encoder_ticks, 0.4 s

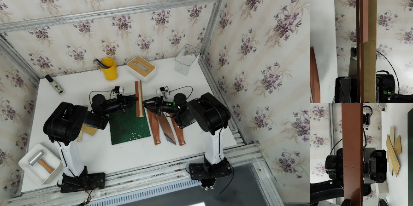R joints 22 117 38 78 -53 92, 333 -16 138, 25 97 -1, -3 -1 -100, 25. L joints -19 118 43 74 55 -91, 363 31 140, 27 -96 -1, 3 -1 100, 4. Camera -96 -36 877, 50 -3 -86, -9 -100 -1
2301,3383,2479,2937,1448,3091,25,1832,3389,2538,2886,2679,1016,4

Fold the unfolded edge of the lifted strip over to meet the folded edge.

2327,3380,2494,2879,1476,3086,26,1832,3389,2539,2887,2681,1016,0
